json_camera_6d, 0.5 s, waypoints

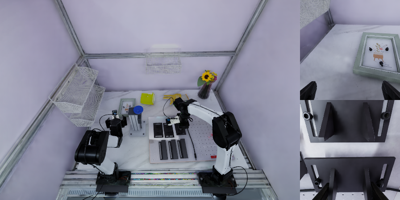R 225 187 897, 2 65 76, -5 -76 65, 52. L -256 134 924, -30 -46 84, 96 -15 25, 95. Camera 879, -3 -65 -76
{"right": {"position": [0.225, 0.187, 0.897], "rotation": [-0.999, 0.050, -0.021, -0.052, -0.762, 0.645], "gripper": 0.052}, "left": {"position": [-0.256, 0.134, 0.924], "rotation": [-0.009, -0.876, -0.482, 0.955, -0.150, 0.254], "gripper": 0.095}}

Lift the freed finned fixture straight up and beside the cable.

{"right": {"position": [0.227, 0.207, 0.918], "rotation": [-0.999, 0.046, 0.002, -0.033, -0.755, 0.655], "gripper": 0.042}, "left": {"position": [-0.256, 0.134, 0.924], "rotation": [-0.009, -0.876, -0.483, 0.955, -0.151, 0.254], "gripper": 0.095}}
